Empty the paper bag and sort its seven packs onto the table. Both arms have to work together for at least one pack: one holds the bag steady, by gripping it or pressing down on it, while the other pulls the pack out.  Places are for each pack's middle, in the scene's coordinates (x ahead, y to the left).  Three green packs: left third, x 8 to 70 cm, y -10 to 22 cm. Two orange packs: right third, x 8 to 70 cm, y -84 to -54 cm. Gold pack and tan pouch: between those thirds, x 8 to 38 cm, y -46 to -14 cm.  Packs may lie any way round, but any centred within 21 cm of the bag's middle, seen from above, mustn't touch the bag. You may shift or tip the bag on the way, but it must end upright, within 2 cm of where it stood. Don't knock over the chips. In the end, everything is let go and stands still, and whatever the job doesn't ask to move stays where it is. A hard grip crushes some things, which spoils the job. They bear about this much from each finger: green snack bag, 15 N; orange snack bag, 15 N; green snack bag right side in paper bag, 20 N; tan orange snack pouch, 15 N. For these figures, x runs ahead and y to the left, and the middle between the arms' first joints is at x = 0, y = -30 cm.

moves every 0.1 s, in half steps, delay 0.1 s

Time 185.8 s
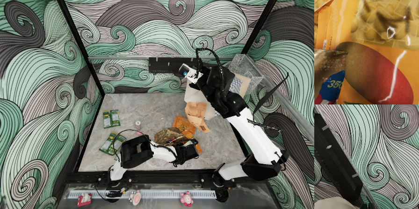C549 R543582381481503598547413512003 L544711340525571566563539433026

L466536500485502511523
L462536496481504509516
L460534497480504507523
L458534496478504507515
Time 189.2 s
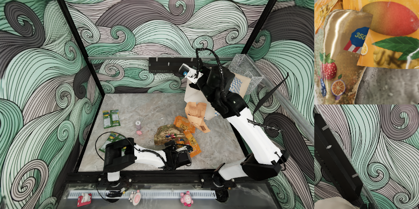C549 R543582381481503598547413512003 L528701333521564574538564433094

L463464517545522521500
L473470517542520517500
L483474515537516513500
L493474515530512508500
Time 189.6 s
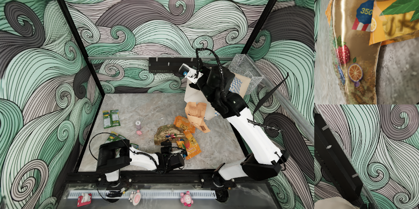C549 R543582381481503598547413512003 L520701335521554582519580443092

L502472513526510501500
L504478512523508498500
L501486512520508500500
L498492511520506500500
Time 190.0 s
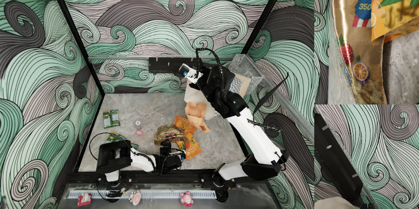C549 R543582381481503598547413512003 L519701336524546585510586450092

L498496511518506501500
L499496508514504499500
L503490508509502496500
L505484506507500492500
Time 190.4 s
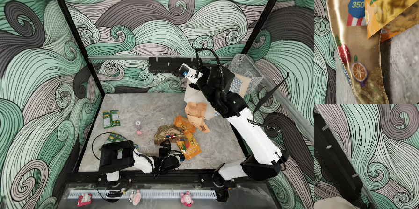C549 R543582381481503598547413512003 L518703337526542587504589455092

L502486506505498494500
L499488506505498494500
L498490504504496495500
L498492504504498495500
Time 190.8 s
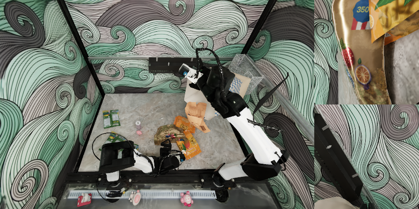C549 R543582381481503598547413512003 L519702337527540588505590457092

L497496502
L498496501
hold
hold
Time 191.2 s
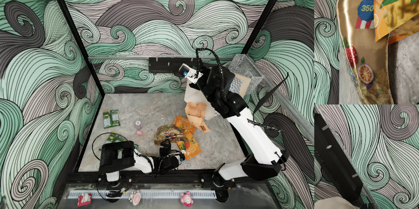C549 R543582381481503598547413512003 L518701338527539588506591458092

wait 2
L507512522
L513524542
L520530557
L531530556497506500500
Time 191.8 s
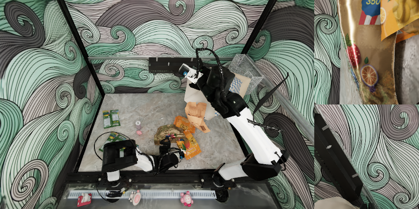C549 R543582381481503598547413512003 L517703342523538590507591459092

L538510534496508495500
L548496532499510491500
L546494529499510491500
L542500531497510492500
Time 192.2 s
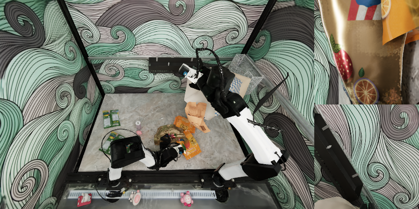C549 R543582381481503598547413512003 L519706349522539590506591459092

L532502524496508495500
L533500518496510495500
L533500515498510494500
L532502516498508494500
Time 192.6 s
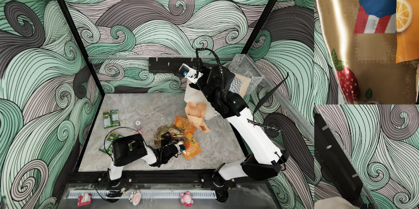C549 R543582381481503598547413512003 L520706354523539589507591459092

L532502516499508496500
L532500516498508494500
L532498516498508494500
L531498515498508494500
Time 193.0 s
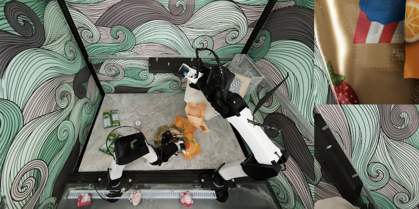C549 R543582381481503598547413512003 L521707356523539589506591459092

L529498509498508494500
L527498503496508495500
L526498501496506495500
L526498501499506496500
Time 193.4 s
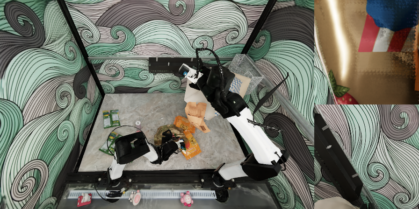C549 R543582381481503598547413512003 L522707358523539589506591459092

L523500501498506497500
L520502500498506497500
L519500499498506497500
L512500499
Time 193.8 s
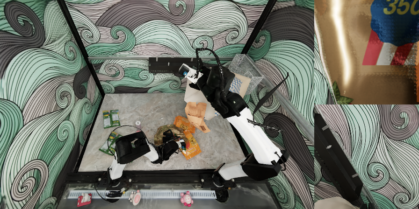C549 R543582381481503598547413512003 L524707358525539589507591458092

L506502498
hold
hold
hold
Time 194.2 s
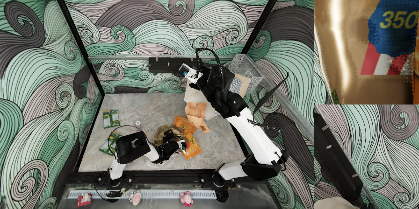C549 R543582381481503598547413512003 L525707358527540588507590457092

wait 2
L500498500500500500495
L500498500500500500495
L500498500500500500493
L500498500500500500493
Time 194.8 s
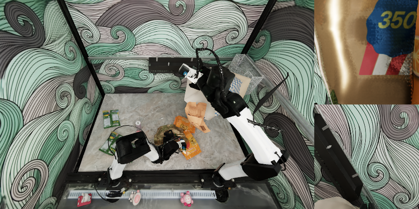C549 R543582381481503598547413512003 L525707358527540588507590457087

L500498500500500500493
L500498500500500500493
L500498500500500500493
L500498500500498500493
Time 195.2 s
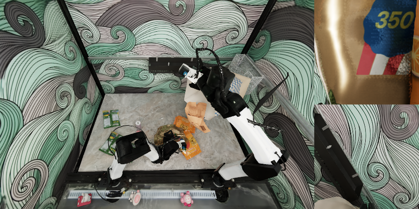C549 R543582381481503598547413512003 L525707358527540588507590457077

L500498500500498500493
L500498500502498499493
L500496503502498499493
L500496503502498499493
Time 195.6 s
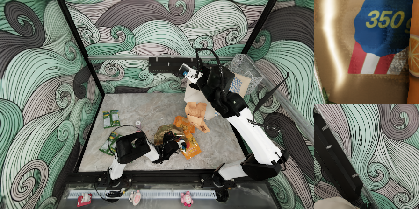C549 R543582381481503598547413512003 L525708358527540588506590457068

L500496503502498499493
L501496502502498499493
L498498501502498499493
L498498501502498499493
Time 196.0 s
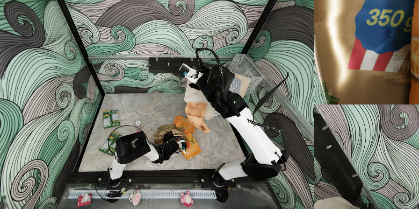C549 R543582381481503598547413512003 L525707358526540588506590457062

L498500501500500500493
L498500501500500500506
hold
hold
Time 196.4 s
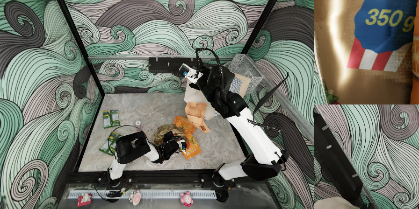C549 R543582381481503598547413512003 L525707358526539588507590458060

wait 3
L498488497494500502500
L495474496490500503500
L494462495484500505500
L491452494481500504500
L487448492480502503500
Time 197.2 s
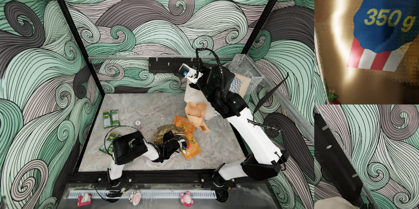C549 R543582381481503598547413512003 L524704358525543587505589455059

L481450487480502503506
L471458481479502505500
L470462480479502505500
L478474484484502505506
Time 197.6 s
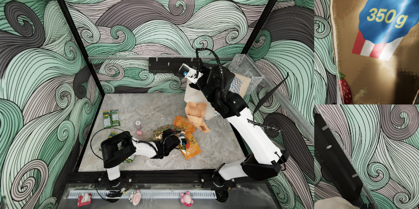C549 R543582381481503598547413512003 L522696357524549584504586449055

L486486488487502502500
L492496493491502501500
L496496495493502500506
L498490497
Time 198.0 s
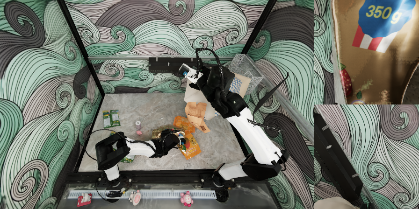C549 R543582381481503598547413512003 L520695356523553581502583445051

L499488498
L500486500498500497506
L503486500
L503492500
